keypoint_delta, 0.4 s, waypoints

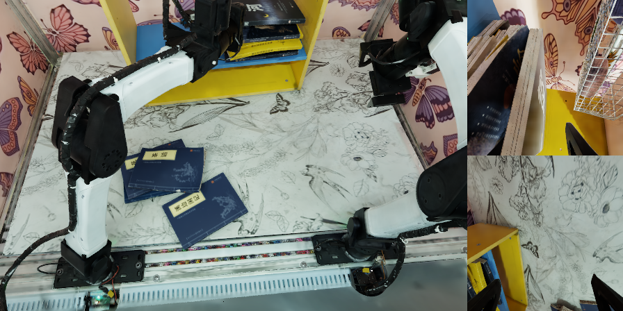R 304 481 454, -5 93 35, 14 36 -92, 94. L 12 446 649, 33 25 91, 7 -97 24, 47. Camera 710, 0 87 49, 100 0 0

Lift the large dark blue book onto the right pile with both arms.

R500500500500500500500500500 L498501495495559495485548467
